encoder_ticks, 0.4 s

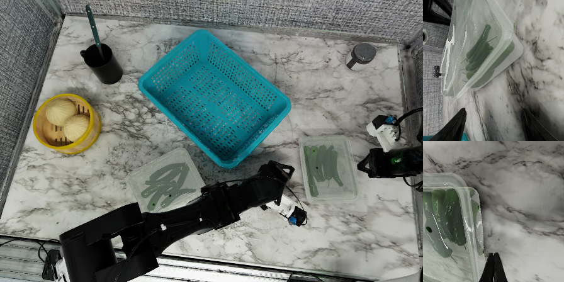R joints -21 109 77 -62 -18 -29, 328 -377 58, 6 30 -95, 14 -95 -29, 0. L joints -61 123 69 20 -2 64, 277 -179 44, 44 -71 -55, -62 21 -76, 65. Camera 148 -3 756, 28 3 -96, 11 -99 0
1804,3283,2929,1342,1847,1721,0,1355,3445,2833,2278,2025,2775,65

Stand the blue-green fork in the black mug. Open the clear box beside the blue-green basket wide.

1809,3276,2893,1349,1850,1721,0,1350,3489,2868,2284,2026,2785,65
